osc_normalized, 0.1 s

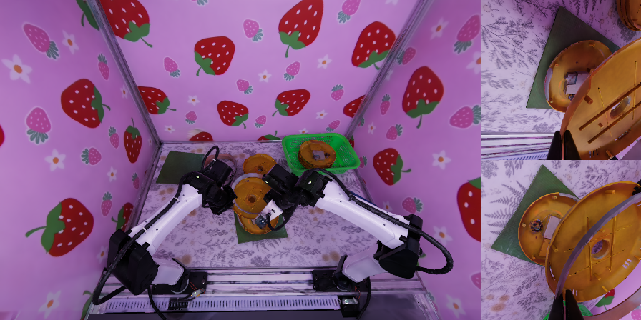R 210 -40 214, 24 25 -94, 66 66 35, 3. L 236 111 170, 15 -37 -92, 47 -79 40, 2. Camera -118 77 874, 64 -1 -77, -1 -100 0

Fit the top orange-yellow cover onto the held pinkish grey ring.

[0.000, 0.000, 0.000, 0.000, 0.000, 0.000, 0.97, -0.008, 0.004, 0.002, 0.000, 0.000, 0.000, 1.00]
